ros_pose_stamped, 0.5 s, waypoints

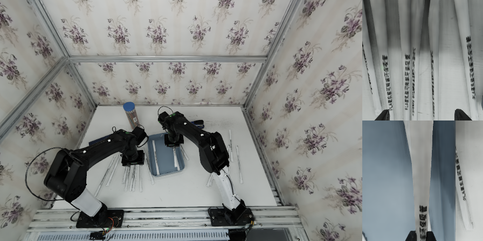R 341 -31 71, 1 0 -100, 9 -100 0, 7. L 240 174 61, -3 1 -100, 9 -100 -1, 57. Camera -128 -52 861, 64 -2 -76, -2 -100 1
right_pose: {position: {x: 0.3415, y: -0.0310, z: 0.0712}, orientation: {x: -0.999, y: -0.044, z: -0.006, w: 0.001}}
right_gripper: {position: 0.0071}
left_pose: {position: {x: 0.2404, y: 0.1741, z: 0.0607}, orientation: {x: -0.999, y: -0.046, z: 0.016, w: 0.007}}
left_gripper: {position: 0.0573}

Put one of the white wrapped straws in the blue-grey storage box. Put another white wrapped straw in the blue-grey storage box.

right_pose: {position: {x: 0.3404, y: -0.0231, z: 0.0681}, orientation: {x: -0.994, y: -0.110, z: 0.006, w: -0.006}}
right_gripper: {position: 0.0059}
left_pose: {position: {x: 0.2394, y: 0.1748, z: 0.0620}, orientation: {x: -0.999, y: -0.036, z: 0.006, w: 0.004}}
left_gripper: {position: 0.0586}
